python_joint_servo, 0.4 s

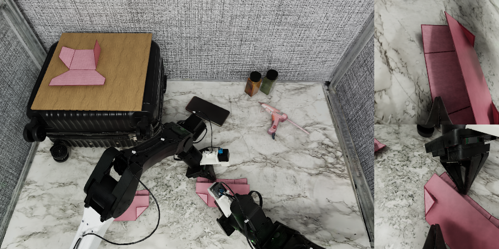R joints 45 71 18 12 3 0, 228 -88 54, 57 49 -65, 68 -73 5, 0. L joints -36 140 108 -50 45 57, 325 -77 17, -34 -62 -70, -94 22 27, 0. Camera 2 -10 862, 53 2 -85, 2 -100 -1
right.servo_j([0.783, 1.231, 0.322, 0.210, 0.055, -0.003])
right.gripper.move(0.000)
left.servo_j([-0.636, 2.446, 1.881, -0.865, 0.790, 1.002])
left.gripper.move(0.000)

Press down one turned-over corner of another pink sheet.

right.servo_j([0.826, 1.425, 0.386, 0.393, 0.118, 0.043])
left.servo_j([-0.637, 2.450, 1.820, -0.804, 0.792, 1.013])
